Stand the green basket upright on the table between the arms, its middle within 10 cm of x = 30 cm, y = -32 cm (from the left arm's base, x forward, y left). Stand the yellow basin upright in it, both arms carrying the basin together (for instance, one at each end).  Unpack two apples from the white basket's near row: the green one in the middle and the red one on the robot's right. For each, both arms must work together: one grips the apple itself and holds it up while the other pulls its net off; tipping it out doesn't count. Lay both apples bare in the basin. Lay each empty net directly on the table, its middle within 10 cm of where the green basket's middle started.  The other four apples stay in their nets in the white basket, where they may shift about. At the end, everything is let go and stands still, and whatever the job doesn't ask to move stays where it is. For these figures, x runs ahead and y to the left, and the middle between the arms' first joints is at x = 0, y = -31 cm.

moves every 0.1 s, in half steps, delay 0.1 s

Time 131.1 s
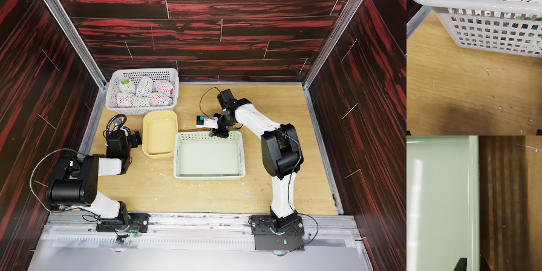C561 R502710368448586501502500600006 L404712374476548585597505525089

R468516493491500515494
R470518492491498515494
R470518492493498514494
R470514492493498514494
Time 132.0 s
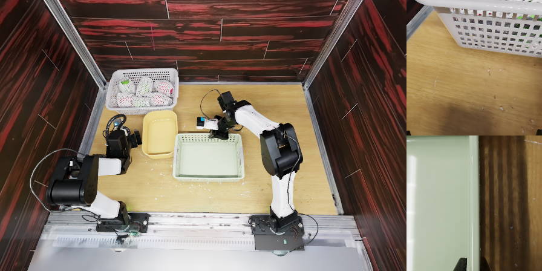C561 R502712367447585499503503600006 L403712374475548584597505526089

R470506496497498512494
R471502498500496513494
R471498500501496513494
R471498500501496513494
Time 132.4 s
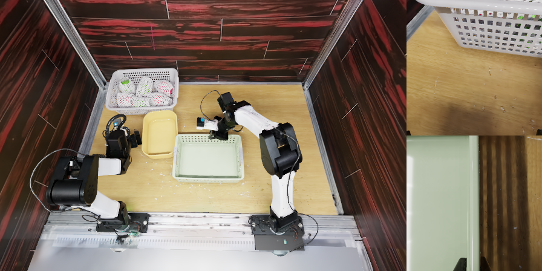C561 R502713366447585498504505600006 L403712374475548584597505526089

R471498500501496513494
R471498500501496513494
R471498500501496513494
R471498500501496513494
R471498500501496513494
R471498500501496513494
R491492500501496513494
R511486499501496513494
R525486497501496513494
R538486496501496511494
R536492497501494511494
R535500499502494508494 L491500500
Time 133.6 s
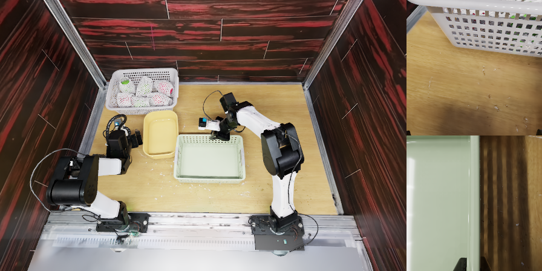C561 R504714366445584497504506600006 L405712374478548585597504523089

R526498499502496505494 L484472494
R522498499502496505494 L481444491
R520498500 L486428484496494495500
R518498501 L493426481491494489500
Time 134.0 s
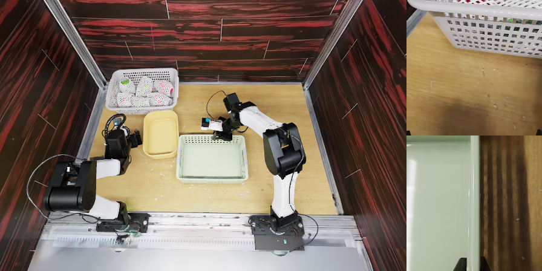C561 R506714365443582497503506600006 L405707373478547585597503523089

R516498501503498503524 L506466469475492479490
R518498501503498503524 L517506455460490470490
R515494500501500502517 L526530446451486465487
R497474503498502510500 L531534442448484462492
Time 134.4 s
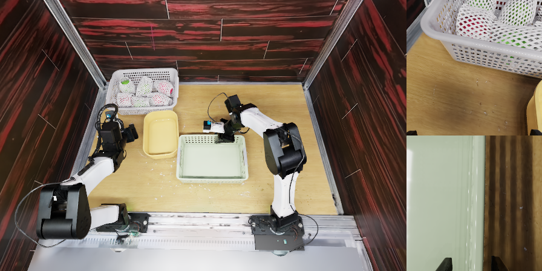C561 R509717365447585498501503600029 L406697372481551584597496525079

R485470500497502512500 L534526440448482464489
R480470500497502512500 L532518441449478466493
R485446500497502512500 L533516437451476470489
R493426499498502510500 L532518435450474472492
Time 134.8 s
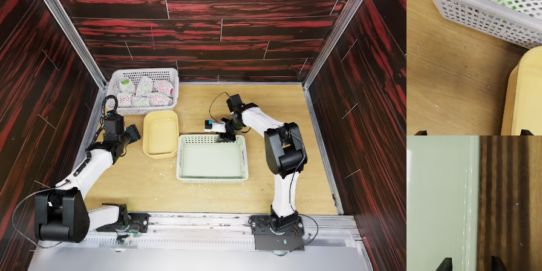C561 R509716366446584498500502600029 L413698366489572568593483533064

R499412498499506507500 L531522433447470476489
R504404494500510504500 L529524434444468479492
R505426491499510503500 L515520447457474487500
R499442494501522502500 L514518443458472491492
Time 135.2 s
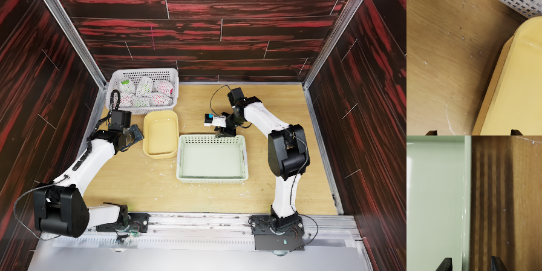C561 R509705367444583500502501600029 L420699361494586551586479547051

R496456495501532502500 L515516441456472491493
R496470495501530502500 L513510452464478494500
R497476503504532500500 L510506456465476496492
R492482506506530499500 L508508455467476500492
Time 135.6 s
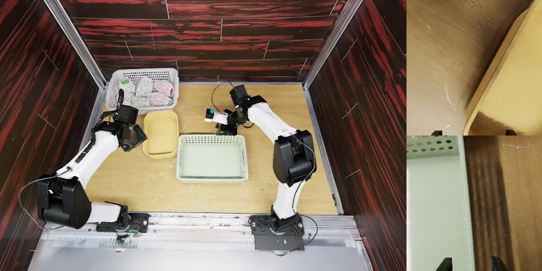C561 R509699367443582506514502599029 L424700356495593536579482558042

R490488507508530498500 L509506458467478500500
R491486509508526498500 L504506461470480503500
R492482512511530499500 L496504467477486504500
R491478515513536499500 L490504474485490505500
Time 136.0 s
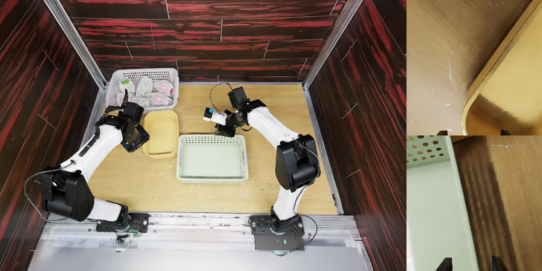C561 R508698366444582514526501597029 L427700352495597525573487567037

R492480512513534499500 L488504479487494506500
R490476516515538500500 L488502483489496505500
R491476519516542501500 L489502485492498506500
R493480519513538500500 L490502487492498506500
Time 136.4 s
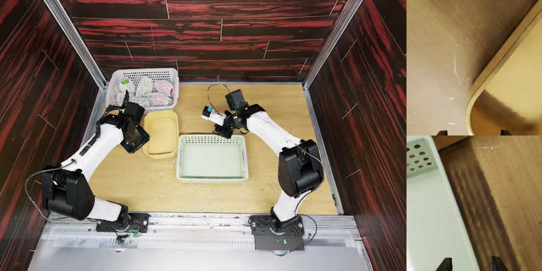C561 R507697366448582524539498592029 L427700351494597522572489569037

R495480518513528500500 L489502490494498505500
R499482518512518501500 L490500493495498504500
R501486513509512500500 L492500497
R501488511509508500500 L494500501
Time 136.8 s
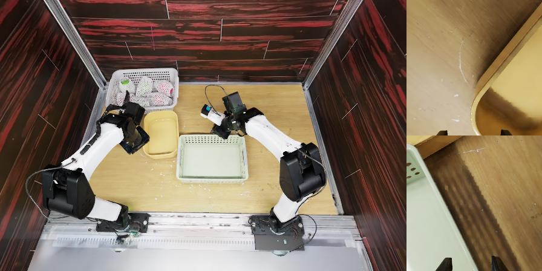C561 R506696367451581531549496587029 L427700350493598519571491569037

R500488509509506500500 L494500501
R498488505507504501500 L496500502
R497490503505502502500
R499496503
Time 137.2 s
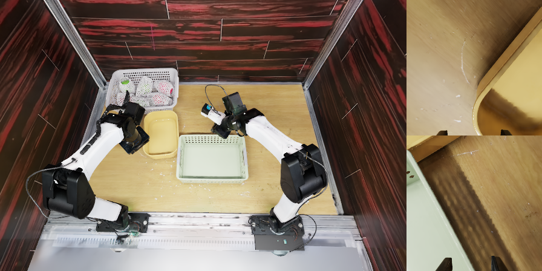C561 R506694368452580535552494585029 L426700349492598519571492570037

hold
hold
hold
hold
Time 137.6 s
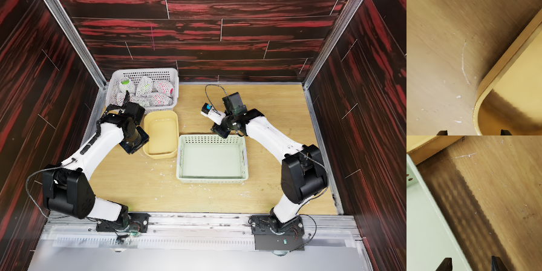C561 R506694368452580536552493585029 L426700349492598519571492570037

L504516498
L507532497
L510548493
L513560490
L515556493
L514548498
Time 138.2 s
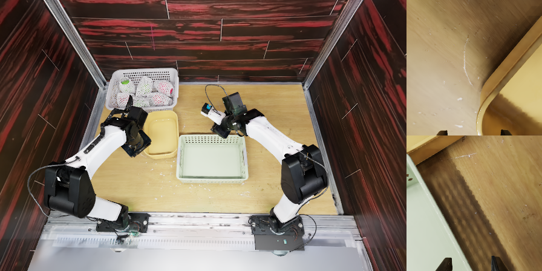C561 R506694368452580536552493585029 L427707348492598517571494570037

L512540501
L509528500
L506524499
L505524498
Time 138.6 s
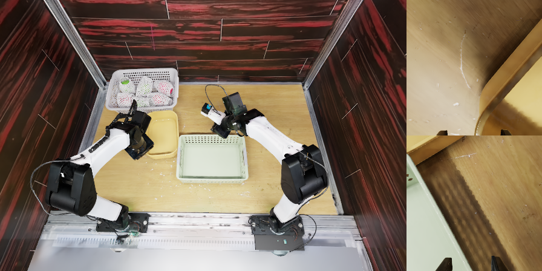C561 R506694368452580536552493585029 L428711348492598518571493570037

L506528495
L506530493
L507530492
L506526493
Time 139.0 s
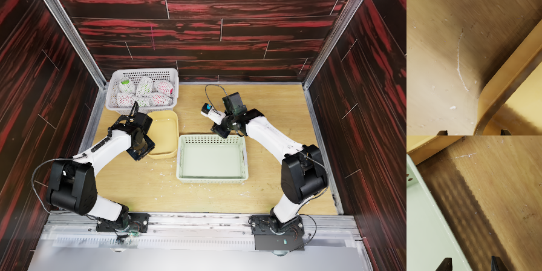C561 R506694368452580536552493585029 L429714348492598519571492570037

L504520494
L502514495
L502512495
L501512493
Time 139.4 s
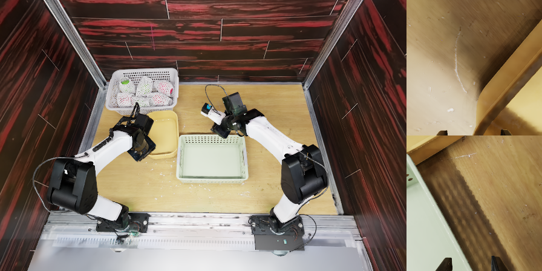C561 R506694368452580536552493585029 L430715348492598519571492570037

L501510493498500501494
L500506496498498501494
L499502498500498500488
L499500498500500500488
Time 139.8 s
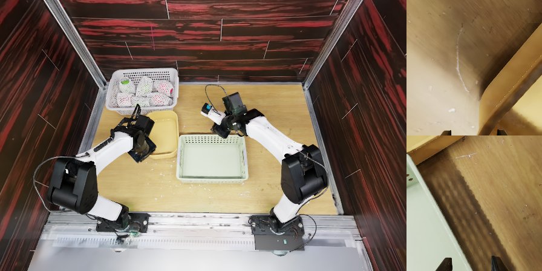C561 R506694368452580536552493585029 L430717347492598519571493570029

L499500498500500500488
L500498500500500500488
L500498500500500500490
L499498498500500500493
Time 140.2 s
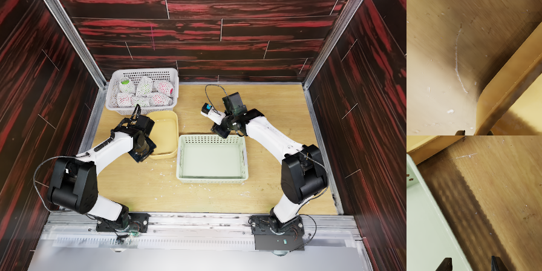C561 R506694368452580536552493585029 L430717348492598519570492571010

L499498498498500501495
L499498498498502501495
L499498498498500501495
L499498498498500501495
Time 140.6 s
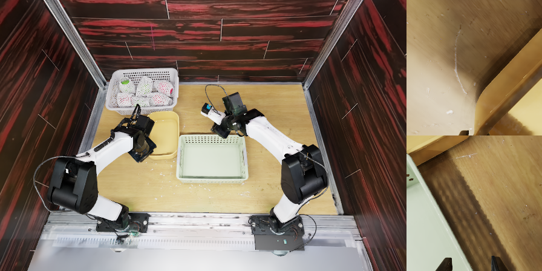C561 R506694368452580536552493585029 L430717348492598520570492571007

L499498498500500500504
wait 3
R472504506501504497500 L477496497500510500500
R442510513501506497500 L454492495500520500500
R418514522501510497500 L443492495500530500500
R409512533503514497500 L444494497499534498500
R414504542506520499500 L459496506501540497500
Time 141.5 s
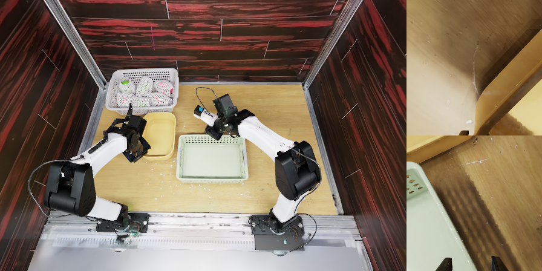C561 R498697367453581534551494586029 L423716347491598519575494566008

R415500545509522500500 L466498511502542495500
R415500545511524499500 L466498513504544494500
R415504545511524499500 L469500514504544494500
R414506544509524500500 L470500516505544496500
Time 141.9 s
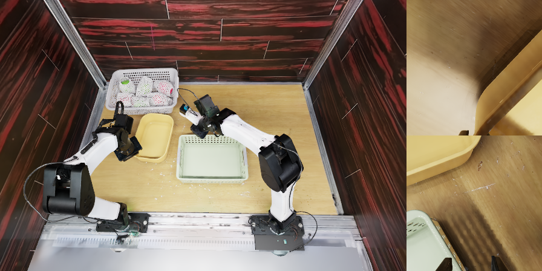C561 R484699371456582537556493583029 L415716347494598518584495554008

R414506544510524502500 L473500519505546496500
R416506543510524502500 L473500523506546495500
R424506537508522503500 L477500526506542493500
R447506529507520501500 L486498526506534493500
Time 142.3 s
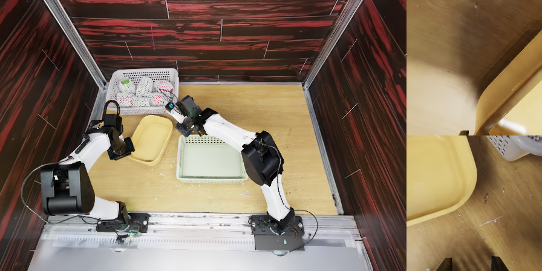C561 R469701376457580542561491579029 L409716348498598518592495539008

R458506524504518500500 L492498526506532495500
R463506521504516500500 L495498522506528495500
R462506522504514500500 L493496523506524493500
R466508518504512500500 L493496523506522493500
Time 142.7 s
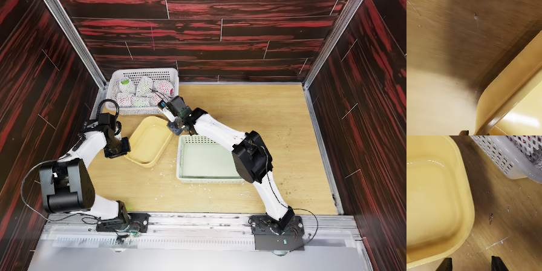C561 R461702378458578546565491575029 L406716349500598518596495528008

R474510514504512498500 L497496521506518493500
R483508512504510498500 L502496519506514493500
R490504511504510498500 L500498520506514493500
R493502510504508498500 L497500521506516493500
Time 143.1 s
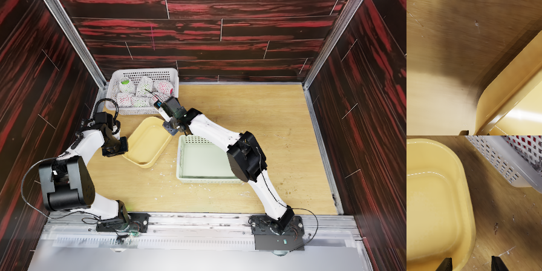C561 R458703379459578547567490574029 L404716350501598517598495521008

R493500510504508498500 L491502524506518493500
R493502508504506498500 L491504524506520493500
R493504508504506498500 L494504520506518493500
R495504504 L499502518506514493500
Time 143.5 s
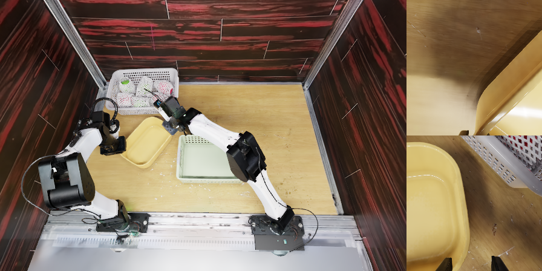C561 R457702380460578548568490573029 L402717352503598517599495515008

R499502503 L502502514506510493500
R500498504 L505500515506508493500
R500496504 L507500515506506493500
L507500515506504493500
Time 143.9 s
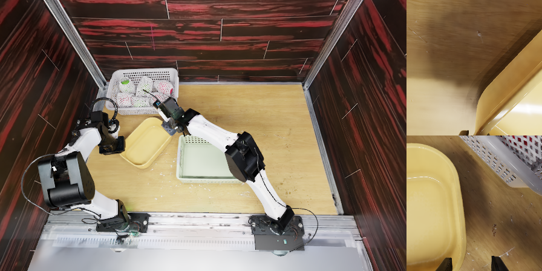C561 R457703380462578550569489571029 L401717352503598518599495512008

L507500515506504493500
L508500512504502494500
L507500510504502494500
L507500510504500494500
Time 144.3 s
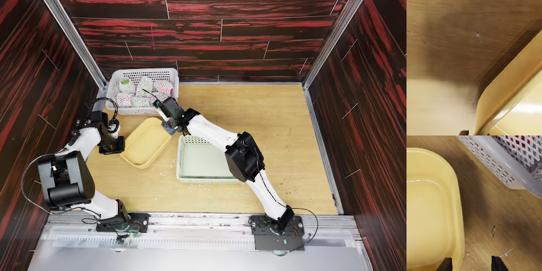C561 R457703380462578550569489571029 L401717352504598517599494511008

L506500508505500496500
L504500509
L503500507
L500500504
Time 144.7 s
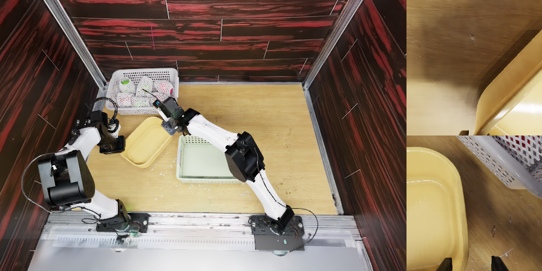C561 R457703380462578550569489571029 L402717353507598518599491510008

hold
hold
hold
hold
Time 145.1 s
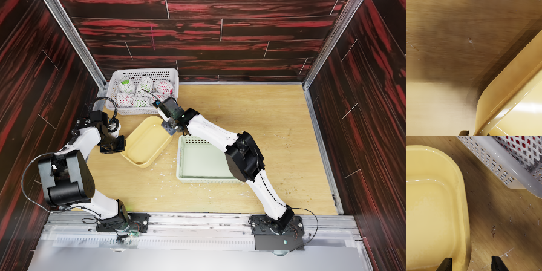C561 R457703380462578550569489571029 L402717354507598519599491510008

hold
L498500496
L498500495
R493522503500502500500 L498500496
R488540508500506500500 L498500496
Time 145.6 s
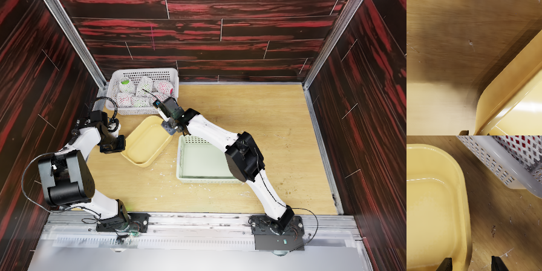C561 R457703380462578550569489571029 L402717354507598520599491510008

R486540508500506500500 L498500496
R485536511503506501500 L498500496
R483520512504504505500 L498500496
R482508515507504506500 L498500496
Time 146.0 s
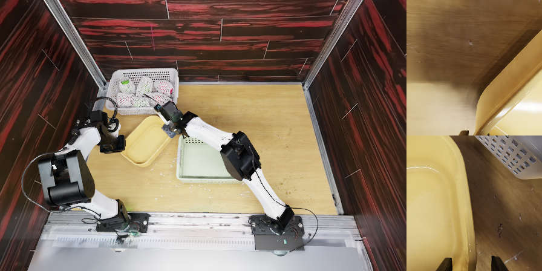C561 R456712381464580548570489570029 L402717354507598520599491510008

R486502513507502506500 L498500496
R488504512506502504500 L498500496
R492506510 L498500496
R492510512 L498500496
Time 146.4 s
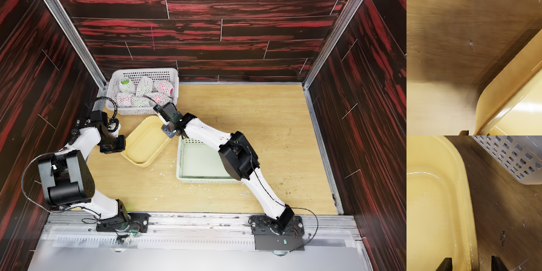C561 R455714382463579549571489570029 L402717354507598520599491510007

R492512512
R494514511
R496514511
R499510507
